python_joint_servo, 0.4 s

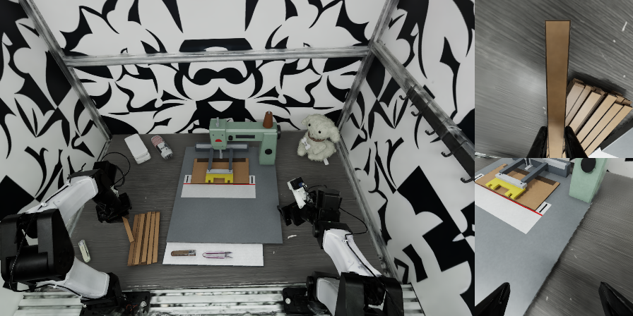R joints -8 61 22 -2 -29 -22, 295 -261 105, 71 39 -59, 48 -88 0, 89. L joints 8 89 59 -56 0 -22, 265 337 75, 3 -1 -100, 48 -88 2, 15. Camera -132 -77 875, 64 0 -77, -2 -100 -2
right.servo_j([-0.146, 1.072, 0.378, -0.040, -0.514, -0.390])
right.gripper.move(0.089)
left.servo_j([0.147, 1.559, 1.026, -0.976, 0.006, -0.375])
left.gripper.move(0.015)

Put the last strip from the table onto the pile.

right.gripper.move(0.090)
left.servo_j([0.065, 1.339, 0.895, -0.995, -0.008, -0.182])
left.gripper.move(0.011)
